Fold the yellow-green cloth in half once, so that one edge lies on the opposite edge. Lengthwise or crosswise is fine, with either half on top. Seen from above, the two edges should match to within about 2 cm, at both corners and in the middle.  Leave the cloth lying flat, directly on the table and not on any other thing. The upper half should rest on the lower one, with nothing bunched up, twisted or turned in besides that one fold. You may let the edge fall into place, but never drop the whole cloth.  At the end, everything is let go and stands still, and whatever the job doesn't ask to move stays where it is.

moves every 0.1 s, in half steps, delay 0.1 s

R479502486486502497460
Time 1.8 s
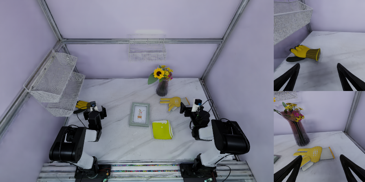C552 R589694372494516599600507505094 L422701367468532589595511530095

R458502473470502494460
R441502460459502491479
R443514454451506489500
R451540454439510486500
R455558449431514485500
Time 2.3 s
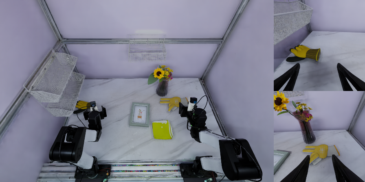C552 R577688367491528596600505507054 L422701367468532589595511530095

R460558445431516485500
R462548439435516483500
R464542437437516484500
R464534435439516484500
R466534437441518484500
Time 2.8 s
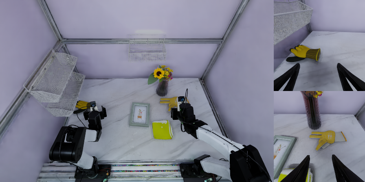C552 R563693359496560580600499506054 L422701367468532589595511530095

R464538435441516482500
R467540434441516480500
R467534434443516480500
R465530433443516482500
R465528431445516482500
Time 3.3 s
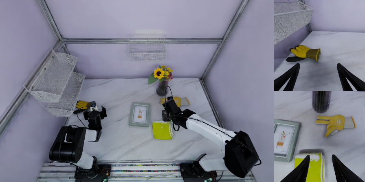C552 R550697350503583556600493505054 L422701367468532589595511530095

R465528431445514482500
R461530427443512482500
R463530429445510482500
R471526434451510485500
R480520438457510485500
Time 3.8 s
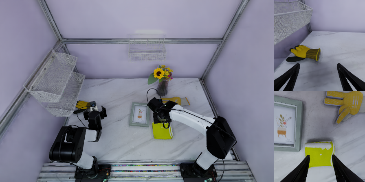C552 R537701343512595529599487504054 L422701367468532589595511530095

R495512452469508488500
R497508458473506488500
R497508462475504488500
R492508465477504490500
R494510468479502490500
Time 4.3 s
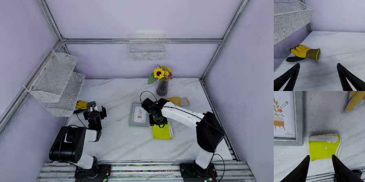C552 R533704337515598514599484504054 L422701367468532589595511530095

R496508468479504490500
R496506470481502489500
R496506472481502491500
R500506470483502489500
R506502474485502491500
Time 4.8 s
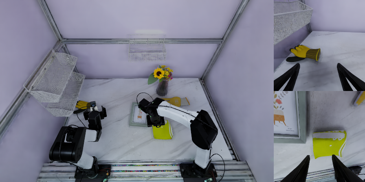C552 R530705335517598506598483504054 L422701367468532589595511530095

R508500478489502491500
R509500481491502491500
R509500483491502491500
R511500483491502491500
R511500485493500491500
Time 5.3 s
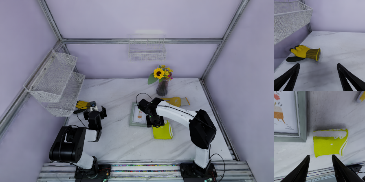C552 R529705334517598503598483504054 L422701367468532589595511530095

R509500487493500491500
R507500488494500494500
R504500494
R504500496
hold
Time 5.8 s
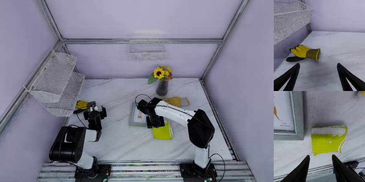C552 R530705332521598500598479505054 L422701367468532589595511530095

hold
hold
R502526506503500490500
R501546508503500484500
R503560510504500478500
R501542512505500484500
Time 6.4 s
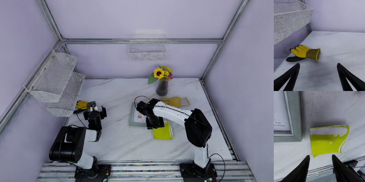C552 R531710331526597498597474505054 L422701367468532589595511530095

R501532514507500492495
R501524516508500499495
R501522514508500499500
R507526511506500498488
R512528507504500496494
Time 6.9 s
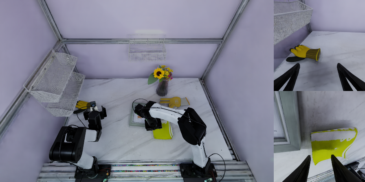C552 R530715332529596499596471505047 L422701367468532589595511530095

R514524505504500496488
R514518507504500498488
R511520509504500498490
R509522509
R510518507
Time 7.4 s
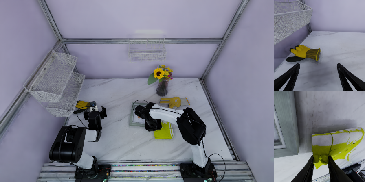C552 R530718332529596499596471505030 L422701367468532589595511530095

R510522507
R508526507
R508524505502500496494
R508522505502500496494
R508518505502500498488
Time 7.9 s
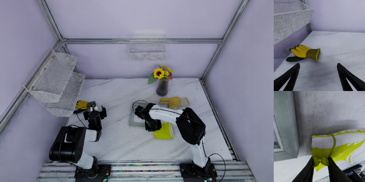C552 R531719332530595500595470504028 L422701367468532589595511530095

R508516505502500498494
R508516505502500498494
R506514504500500498494
R506512502500500498504
R504510502
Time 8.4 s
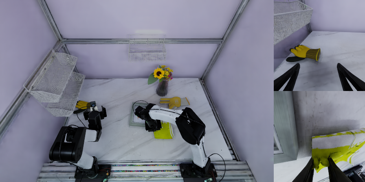C552 R531720332530595500595470504028 L422701367468532589595511530095

R504510502
R504510502
R504510502
R504510502
R504510502
R504510502
R504510502
R504510502
R504510502
R504510502
R506504502500498498509
R508496503
R508492503
R510488503
R510488501
R510488501
R510488503
R510488503
R510488501
R510488501
R508488501
R506488500
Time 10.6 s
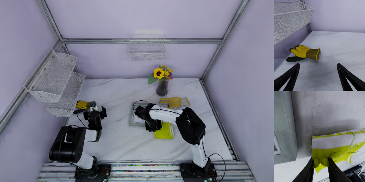C552 R531720333530595500595470505028 L422701367468532589595511530095

R504490498
R500490498
R498490498
R496492500
R494494500
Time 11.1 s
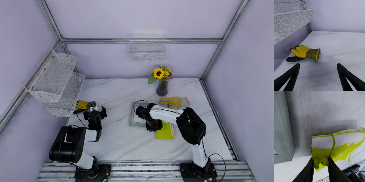C552 R533719333532595500595468505028 L422701367468532589595511530095

R494496502
R494496502
R494498502
R494498502
R494498502
R494498502
R494498502
R496498502
R496498502
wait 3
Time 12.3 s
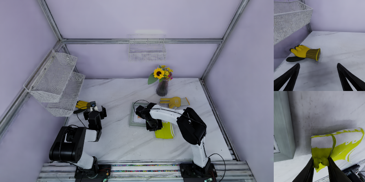C552 R532718333531595501595469505028 L422701367468532589595511530095

hold
hold
R500502500500500500505
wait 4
R498494500
R498486500
R498474500500502502500
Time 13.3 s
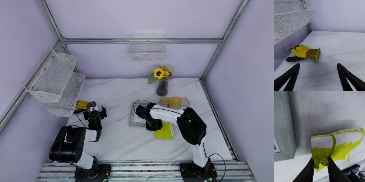C552 R532718333531595501595469505027 L422701367468532589595511530095

R500466500500502504500
R500452498499500508500
R500442496497500512500
R502456496497500510500
R504476496496500506500
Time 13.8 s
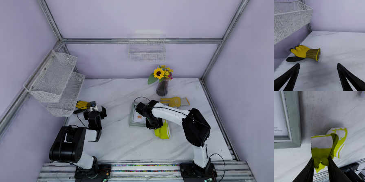C552 R531710333525597502597475504027 L422701367468532589595511530095

R506496494
R506504494
R504504496
R506504498
R504504498
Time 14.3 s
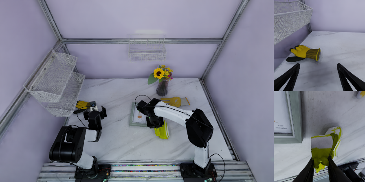C552 R531708333523597501597477504027 L422701367468532589595511530095

R504504500
R502504500
R500504500
R500504500
R500504500
R500504500
R500504500
R500504500
R500504500
R500504500
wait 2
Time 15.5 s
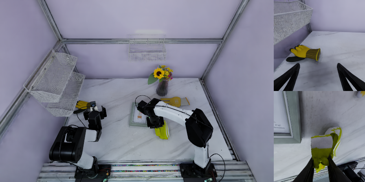C552 R531708333524597500597476505027 L422701367468532589595511530095

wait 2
R500474500502500506500
R500448500501500512500
R500426500501500516500
R500408500501500518500
R500424496503500514500
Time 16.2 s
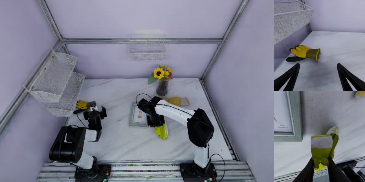C552 R531704333520598499598480504027 L422701367468532589595511530095

R503450492501498508500
R507476488
R505484490
R502484494
R500484496
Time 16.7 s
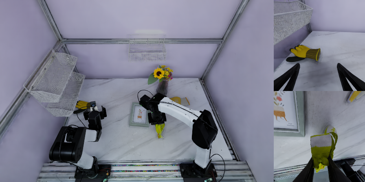C552 R531698333517598499598483504027 L422701367468532589595511530095

R500486498
R500488498
R500494498
hold
hold
